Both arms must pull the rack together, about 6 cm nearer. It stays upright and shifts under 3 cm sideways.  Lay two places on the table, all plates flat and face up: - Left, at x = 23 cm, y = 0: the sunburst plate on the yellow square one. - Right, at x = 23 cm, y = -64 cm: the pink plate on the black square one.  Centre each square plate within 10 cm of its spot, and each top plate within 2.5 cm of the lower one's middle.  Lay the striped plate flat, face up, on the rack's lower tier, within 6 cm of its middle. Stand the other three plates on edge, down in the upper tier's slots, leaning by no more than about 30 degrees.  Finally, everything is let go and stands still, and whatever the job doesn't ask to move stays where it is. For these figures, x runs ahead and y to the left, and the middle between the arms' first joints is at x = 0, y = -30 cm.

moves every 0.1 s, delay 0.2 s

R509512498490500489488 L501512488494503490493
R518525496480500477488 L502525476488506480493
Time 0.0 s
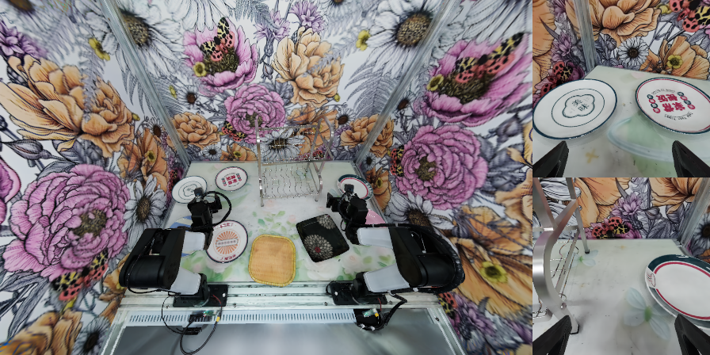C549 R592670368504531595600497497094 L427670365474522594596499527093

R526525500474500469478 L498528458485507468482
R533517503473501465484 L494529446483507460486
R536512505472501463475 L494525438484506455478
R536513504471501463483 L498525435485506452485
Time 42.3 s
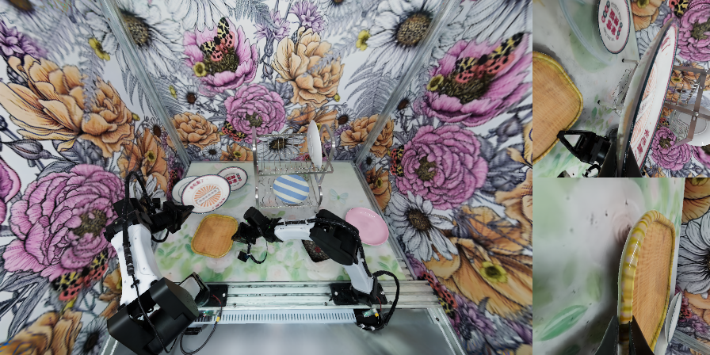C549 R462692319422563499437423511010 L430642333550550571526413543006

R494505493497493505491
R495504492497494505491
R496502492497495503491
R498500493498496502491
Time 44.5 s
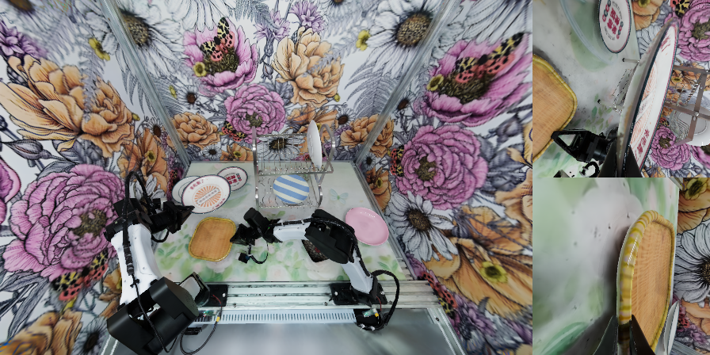C549 R461694317420560492440421510016 L430643333550550570525414544006

R511493500502500501506
R519492498
R526484496501500500500 L502500499501502502495
R526472500501501500500 L504500497502504503495
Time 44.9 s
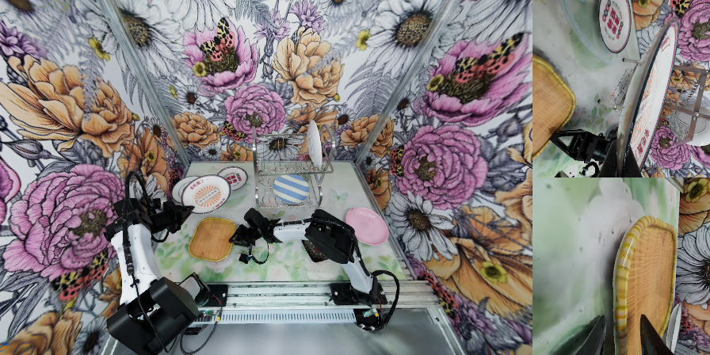C549 R462694315421560490439422511031 L430643333550550570525414544006

R524456505498505503500 L503520484503510505495
R525447506495508504500 L501539471504515506496
R536457506485515506500 L497559460502517505495
R546470507477521507500 L498567455501519505495
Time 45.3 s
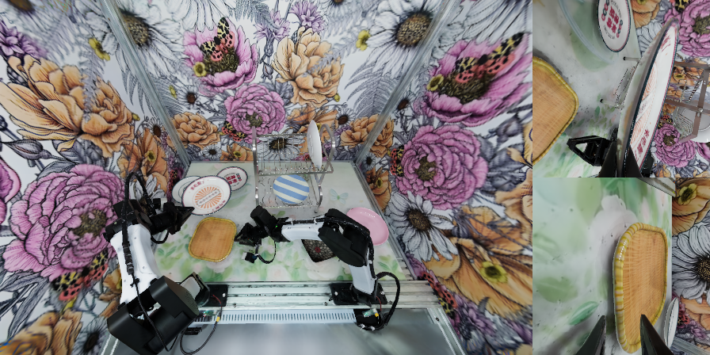C549 R469685315420559491440421514031 L429645331551550570530414541006

R556484507470524507500 L500565454502519504495
R556487508469526508500 L500563454502518504496
R555483508469527510500 L501558461500515503495
R553479507470527511500 L502553467498511502495
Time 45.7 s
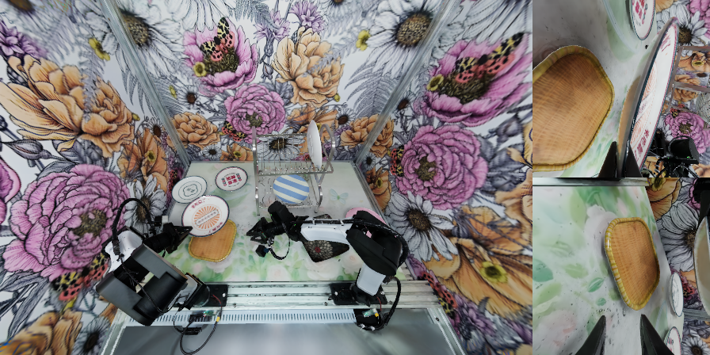C549 R485677316416554495450426544031 L424666320557551564534414538006

R553479507471527512500 L506545479497508502495
R554482507471527511500 L508541487495505501495
R554486505470527511500 L511531491495504499496
R554489504470526511500 L513523492495504497495
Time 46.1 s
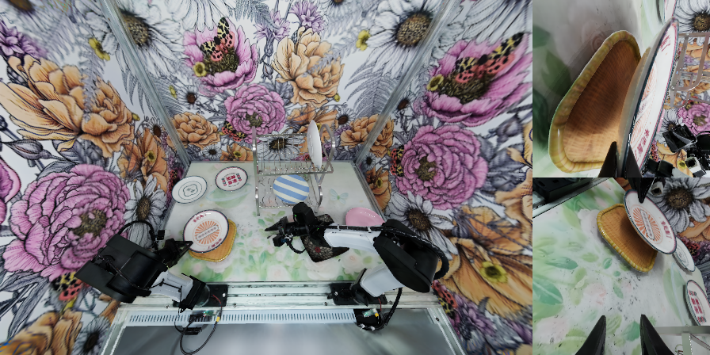C549 R504674318412547504473443578031 L422683312560552561538415535006

R554492503470526511500 L515517491494503494496
R554494502470526511500 L517514491494503493495
R553496501469527512500 L517509490494503492496
R552500498468527512500 L517504491494503493495
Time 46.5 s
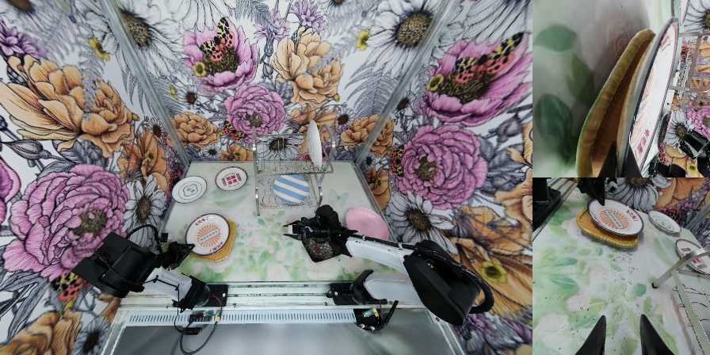C549 R522670321410540517504468595031 L421690312559553561540415535006

R551505497467526512500 L516502491494503494495
R551507497467526512500 L515502491494503494495
R549509496468526513500 L515501491494503494496
R547511494468526514500 L515501491494503494496
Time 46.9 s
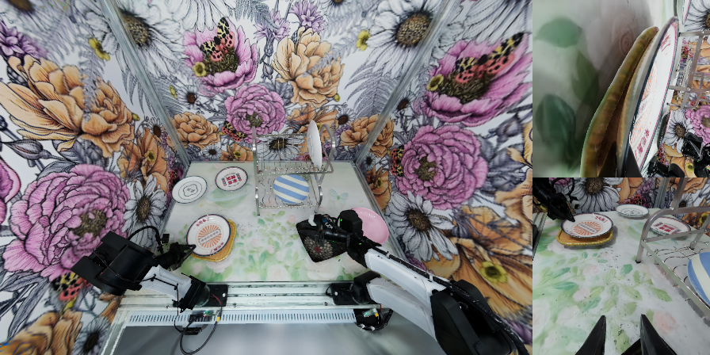C549 R540666323412534534535498594031 L422692312560553561539415535006

R545513493469527515500 L514501491494503494495
R544513494469527516500 L513501492495503495496
R543514494470528517500 L510501493496503496496
R542514494471528518500 L506501495497502498495
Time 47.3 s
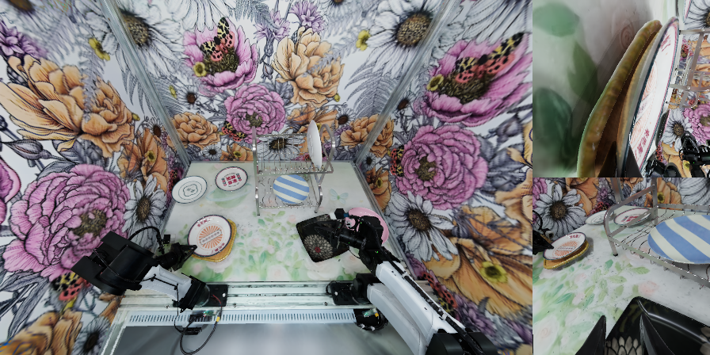C549 R556665324420531551559528575031 L424692311561552559537415536006

R541514493473528518500 L503500497
R541512493475528518500 L501500498
R540509493477529517500
R539506494478529517500
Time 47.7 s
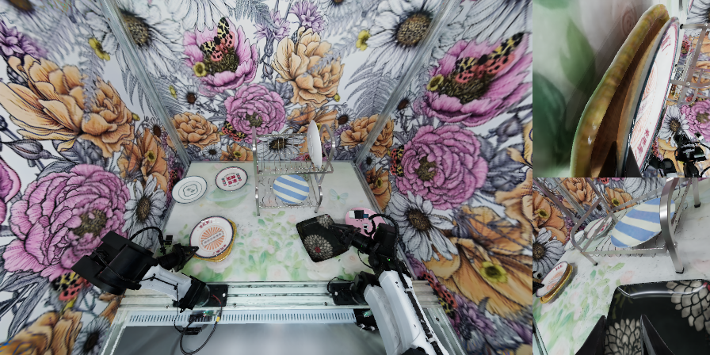C549 R572666324434533568571555543031 L425692310564552557535415538006

R539504493480530516500
R540504492480530516500
R541506490480531516500
R542507489479532515500
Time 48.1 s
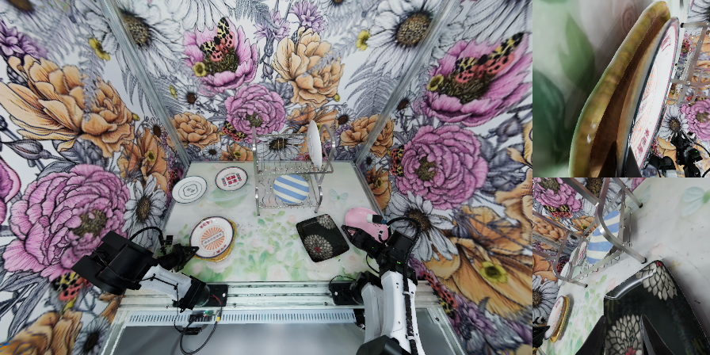C549 R586667323452537580567574505031 L426692309564552557535415538006

R542509487479533516500
R542509485479533516500
R543509483479534515500
R544509482479534515500
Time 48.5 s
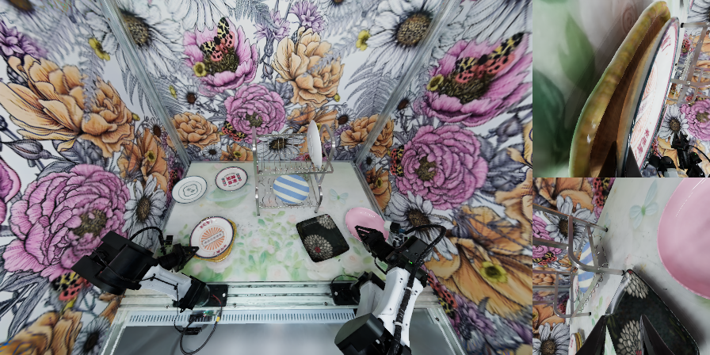C549 R599667320473545585547583471031 L426692309564552557535415538006

R544508480479533515500
R545508478479534515500
R539506480482528511500
R534504483486522508500
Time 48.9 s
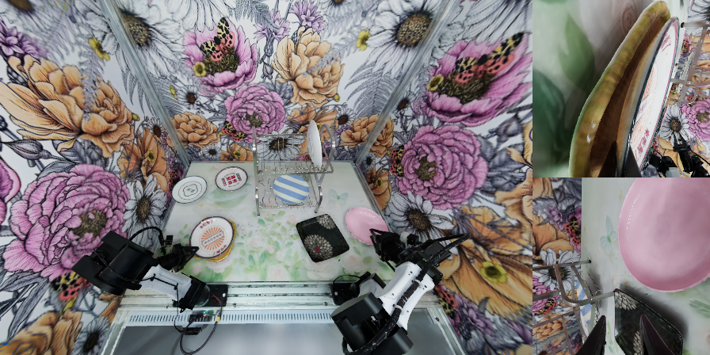C549 R613667315493557582517581444031 L426692309564552556536415538006

R522504488490514503500
R513504491493508500500
R506505494495504498500
R504503495496502497500
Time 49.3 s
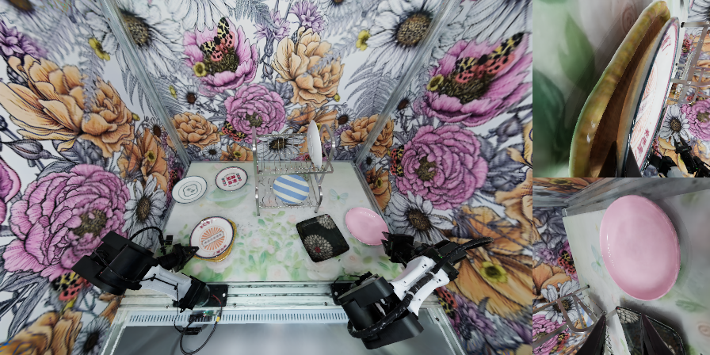C549 R622667312502566575494575434031 L426692309564552556536415538006

R504503495496501497500
R504502495496500496500
R503502496497500496500
R503500498498499497500
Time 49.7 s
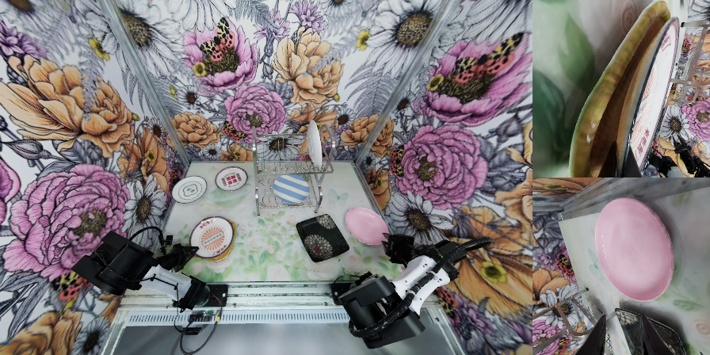C549 R622668311503568574491573433031 L426692309564552556536415538006

R502500499
hold
hold
hold
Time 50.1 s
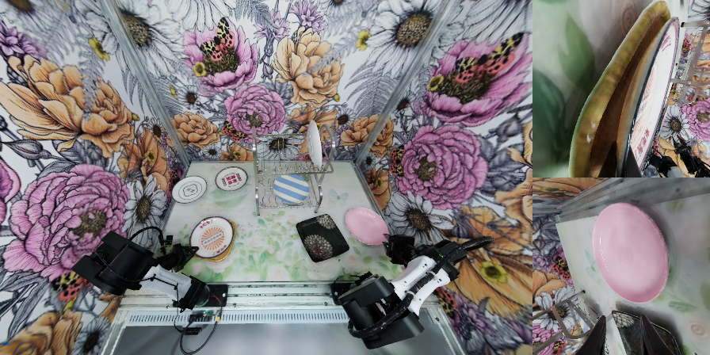C549 R623668310505569572493572431031 L426692309564552556536415538006

hold
hold
hold
hold
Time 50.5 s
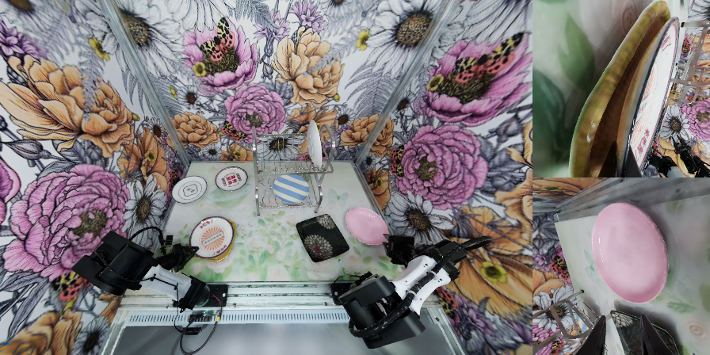C549 R623669310504569572494572431031 L426692309564552556536415538006

L500499501500500500514
L501497502500499499509
L503495502500500499520
L504494502500500499512
L501492498501501499510
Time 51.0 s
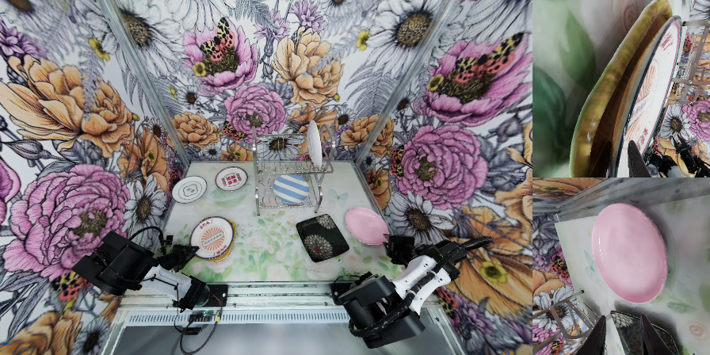C549 R623669310504570572494572431031 L426692309564553556536415539018

L497492492500502499500
L492490489
L487488488
L487485488500501497500
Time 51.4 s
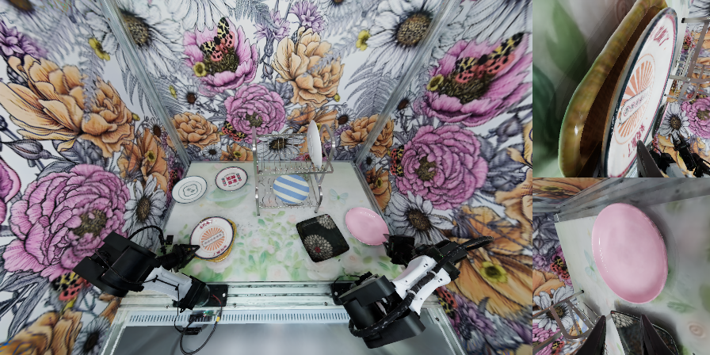C549 R623669310504570572494572431031 L426690308565553554536415539029

L490482488499500495500
L487474488497500499500
L482465489496499503500
L480471504498502515500
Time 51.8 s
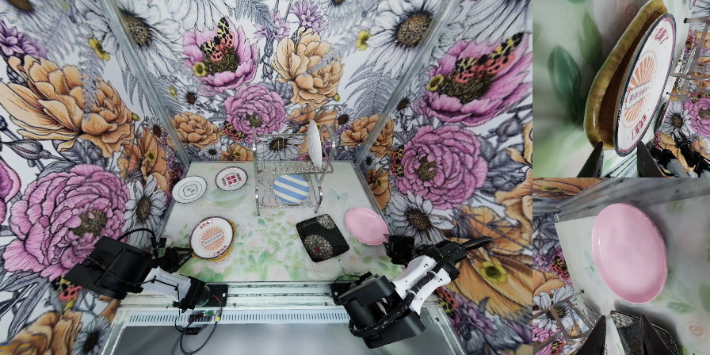C549 R623669310504569572494572431031 L421687304564555553538417541029

L481481518501505523500
L486493532502510528500
L483500541503514532500
L478501547505515535500
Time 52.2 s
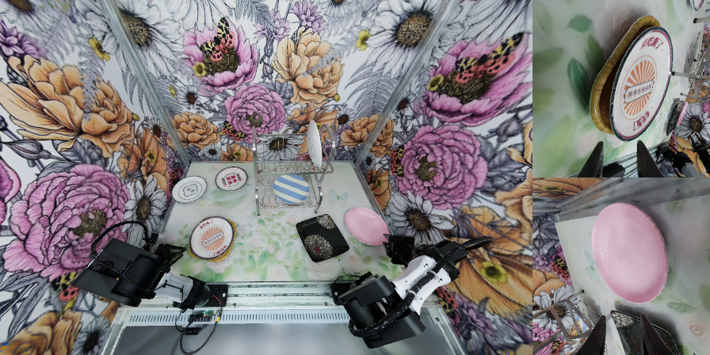C549 R623669310504569572494572431031 L416681304555568548555427541029

L474500550506515537500
L472498552507515539500
L471496555508515540500
L471493557509515541500
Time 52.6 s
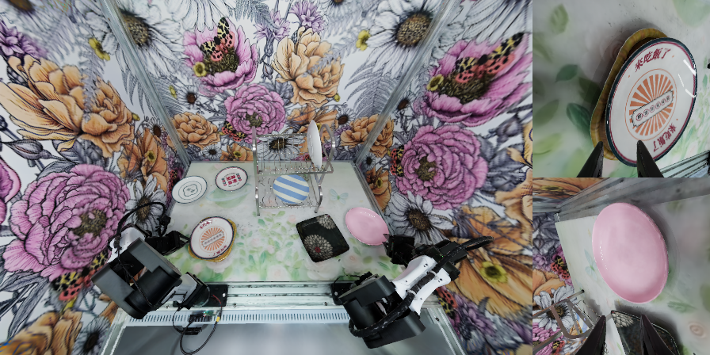C549 R623669310504569572494572431031 L416683315540584537584450523029

L470491559511515541500
L471488561512516542505
L473486563512516542505
L475484565512517542500
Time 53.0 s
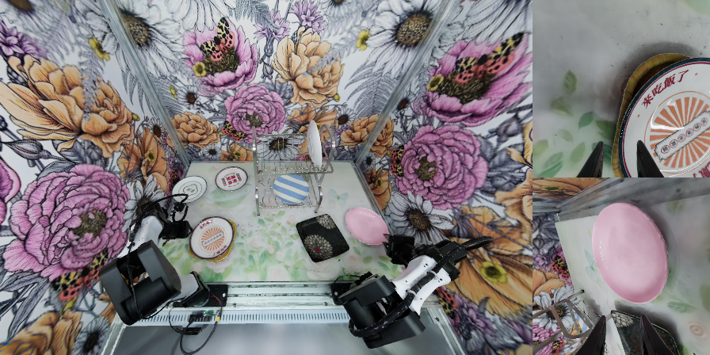C549 R623669310504569572494572431031 L413685327515594532599484501030

L476484566512517542500
L477483567512517542500
L480481568513518542500
L482479570513518542500
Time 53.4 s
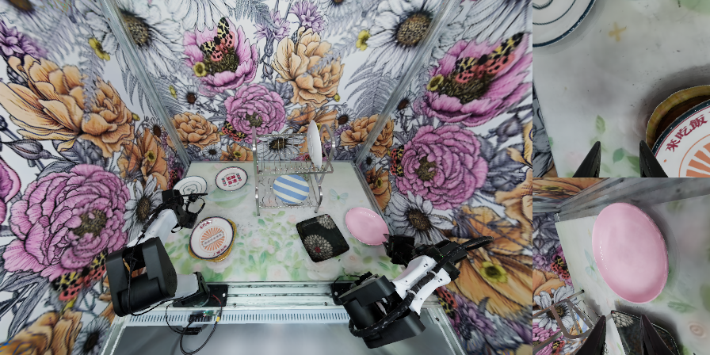C549 R623669310504569572494572431031 L411686341486592536595523480034

L484476570513518543500
L488477569512518542500
L491476568512517541500
L495483558510515532500
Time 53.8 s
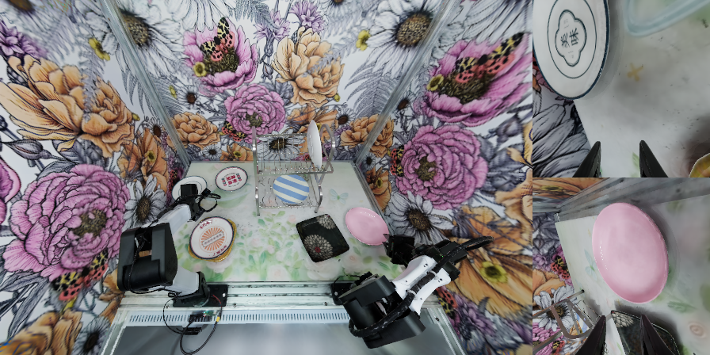C549 R623669310504569572494572431031 L408687355461581544573556461034

L499489549509512524500
L499486537509508515500
L499484530510505509500
L499482524510503504500
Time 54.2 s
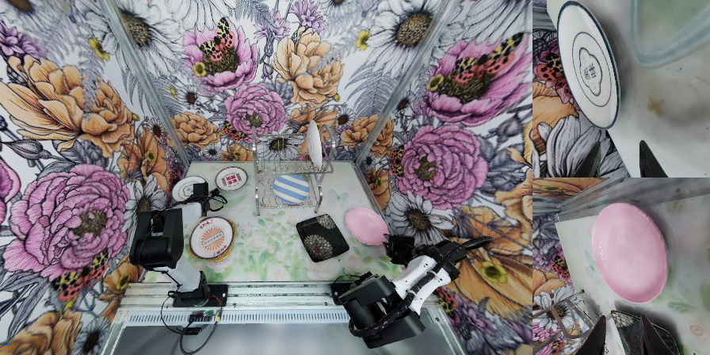C549 R623669310504569572494572431031 L408689366448568551547573451034

L500484521509502502500
L500486519508501501500
L500487519508501501500
L501488517508501500500
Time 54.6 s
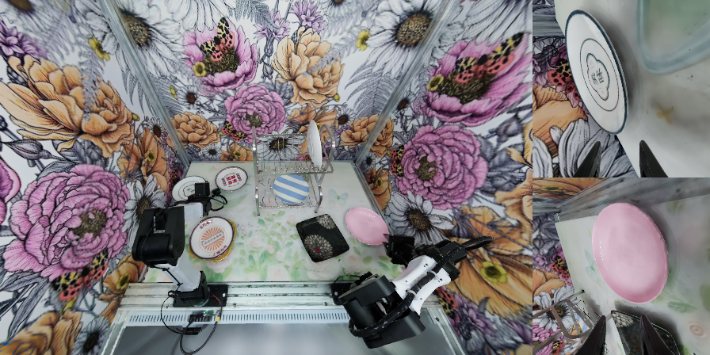C549 R623669310504569572494572431031 L407688368446564554542576451034

L501492512506501500500
L502496507504501500500
L502498504
L502500502
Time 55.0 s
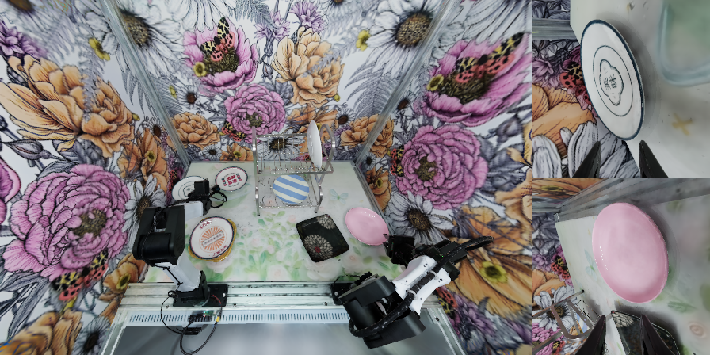C549 R623669310504569572494572431031 L407685372445561558541580455034

hold
hold
hold
L499512503
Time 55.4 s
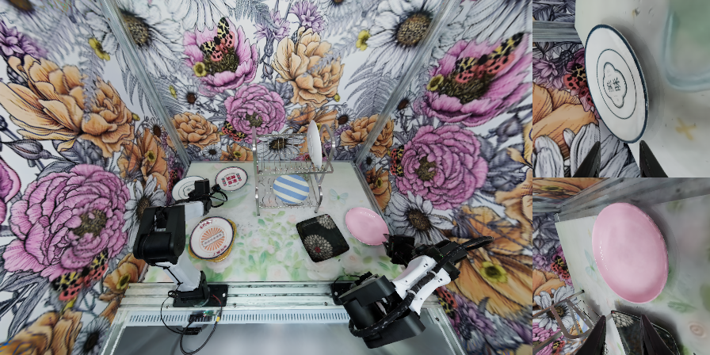C549 R623669310504569572494572431031 L407684373445559559540580456034

L497522506
L496530506
L495530505
L494519507
L490512508
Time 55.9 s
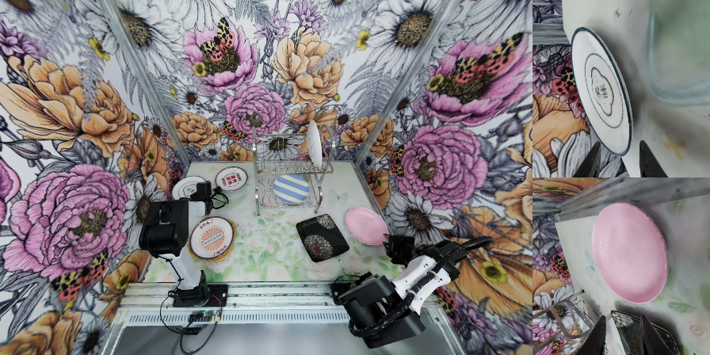C549 R623669310504569572494572431031 L408692375446561558540579454034

L487506509
L484502511
L485500512
L485503511
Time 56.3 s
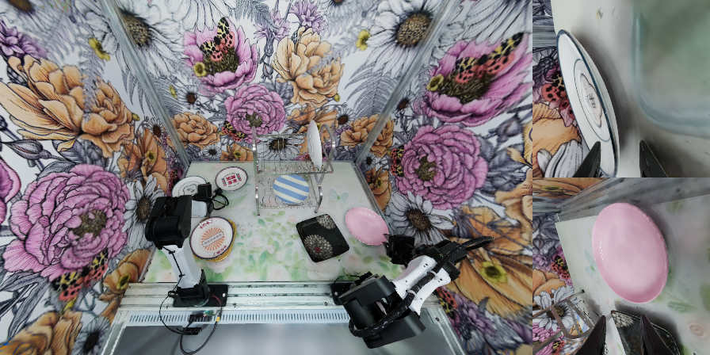C549 R623669310504569572494572431031 L406697377446561559540580455034

L489504506
L493503502
L496502498
L496502498
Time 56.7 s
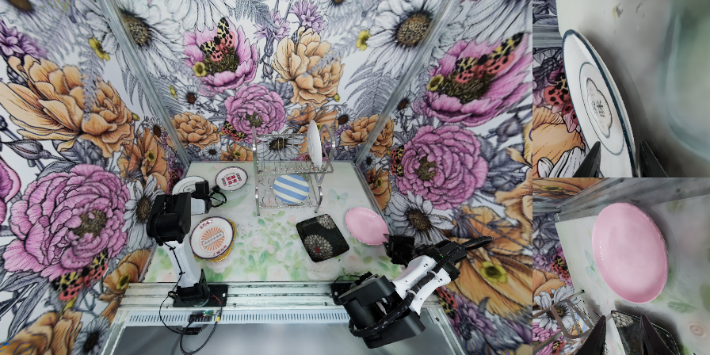C549 R623669310504569572494572431031 L403697381446560560540580456034

L496502498499499500466
L496502498499499500466
L496501498499499500487
L498504496498499499496
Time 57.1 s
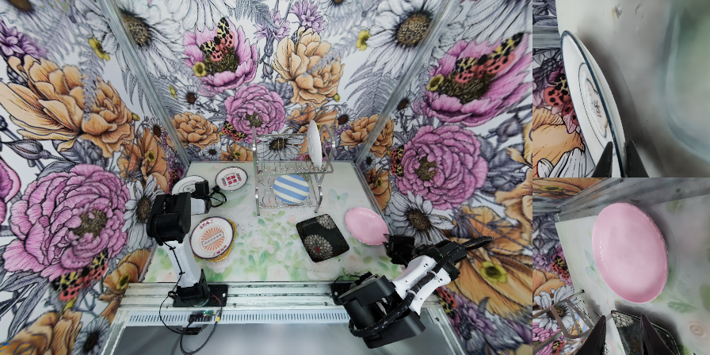C549 R623669310504569572494572431031 L403697381446559560540581456009

L498503496
L498503496
L501501493501499502496
L505499489503500504496
L506493488505499506496
L506485488505499506496
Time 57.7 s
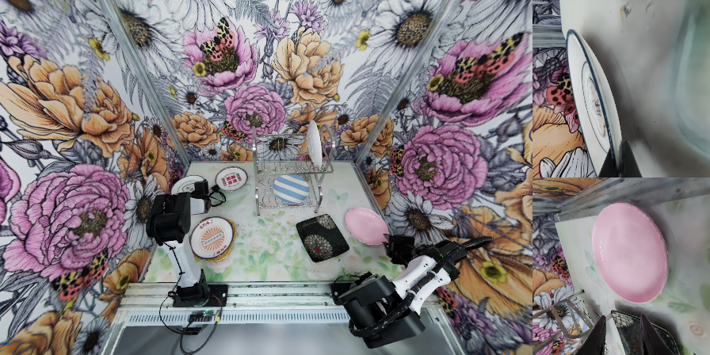C549 R623669310504569572494572431031 L402696382446558561540581457005

L504471492504499505496
L503460495503499504496
L502448499504499504496
L502438502506499504496
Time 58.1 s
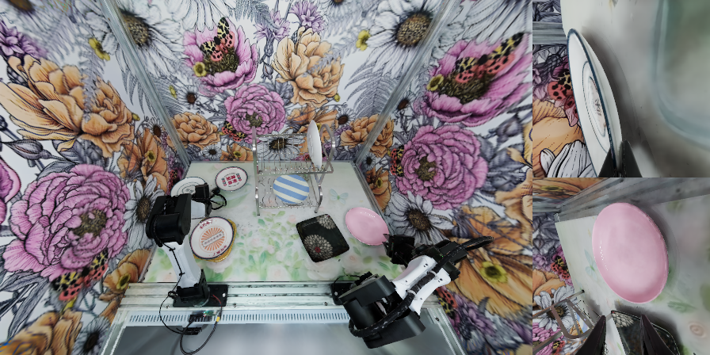C549 R623668310504569572494572431031 L403696378445557561538582458005

L501446506507499504496
L500456508508499504496
L500469507507498503496
L500475505506498503496
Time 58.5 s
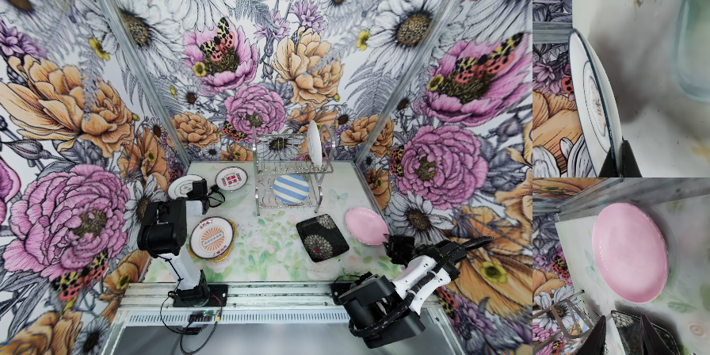C549 R623668310504569572494572431031 L403687377445558560537582456005

L500473507508498503496
L500470509509498504496
L500470510510498503496
L499474509509499502496
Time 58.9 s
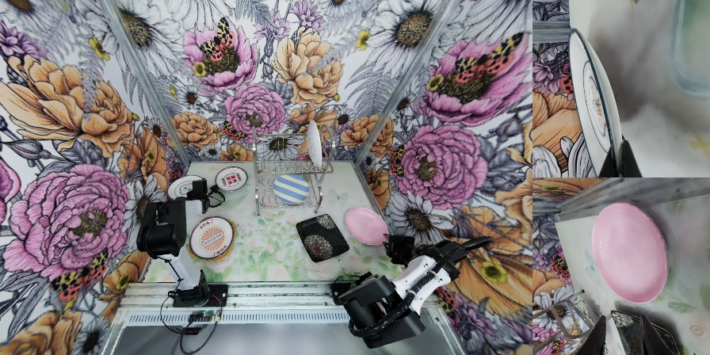C549 R623668310504569572494572431031 L403687376445559559537581454005

L498483507507499501496
L498494503503499501496
hold
L500503500
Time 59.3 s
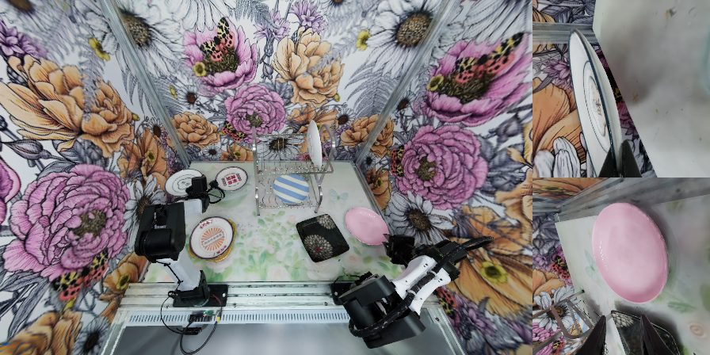C549 R623668310504569572494572431031 L403680378442552563535585461005

L501504500
L501504500
L501504500
L501504500
L501504500
L501504500
L501504500
L501503500
L500503500
L500503500
L500503500
hold
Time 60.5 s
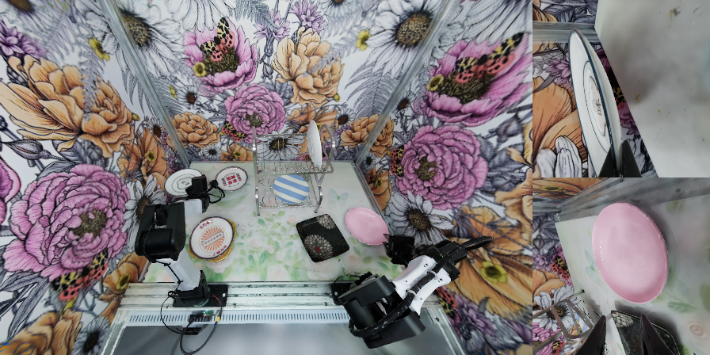C549 R623668310504569572494572431031 L403680379442552563535585462005

hold
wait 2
L515489494500502495496
L529478488499503490496
L543460486502505486496
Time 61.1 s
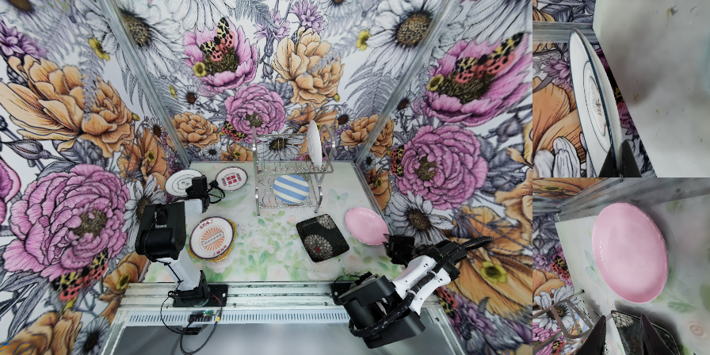C549 R623668310504569572494572431031 L403680378442553562535585461005

L550442487506507484496
L550435488508507484496
L549439485507506484496
L549446482505507484496
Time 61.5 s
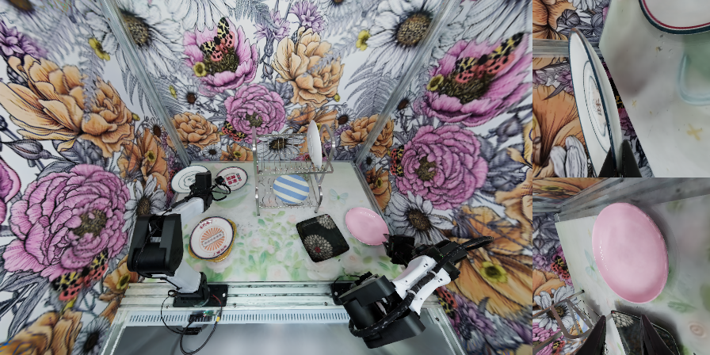C549 R623668310504569572494572431031 L416668377452555568542583463005

L548451480503507484496
L548450480503507484496
L547446481504507484496
L547444481505508484496
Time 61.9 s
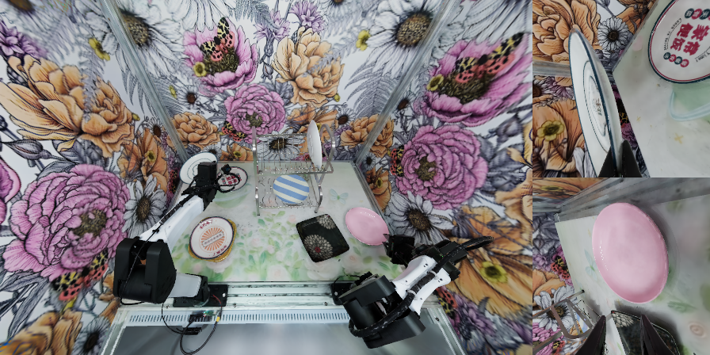C549 R623668310504569572494572431031 L433647375466553578551580468005

L546443480506508484496
L546444479506508484496
L546444480506508485496
L546443480506508485496
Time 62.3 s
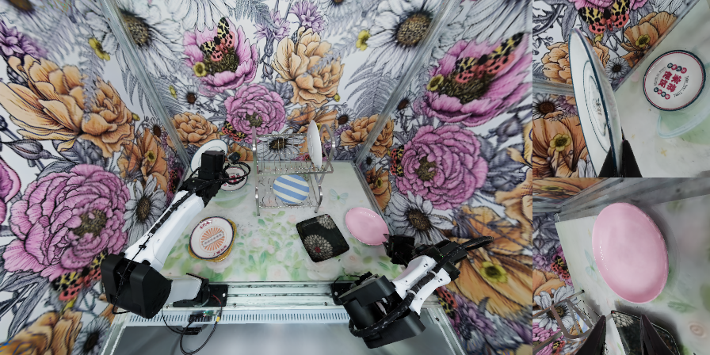C549 R623668310504569572494572431031 L450628373482549585560574470005

L545443481506508485496
L546445483506508485496
L547451487504508486496
L548456489503508486496
